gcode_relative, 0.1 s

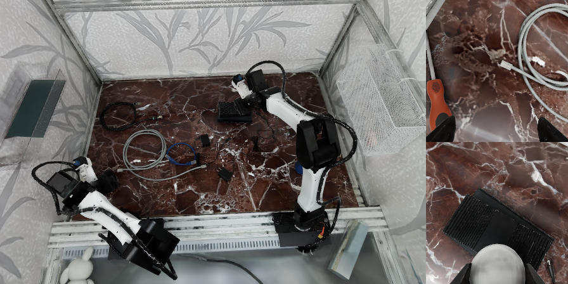R 473 -117 112, 50 29 -82, 50 -87 0, 46. L 155 405 114, 58 7 -81, 39 -90 19, 74. Camera -144 20 939, 47 -1 -88, -4 -100 -1

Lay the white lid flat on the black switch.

T1 G91 G1 X-0.3 Y-0.1 Z-0.4 A0.0 B0.0 C0.0 S40.5
T2 G91 G1 X-7.1 Y9.1 Z-1.7 A0.2 B0.6 C2.2 S68.5
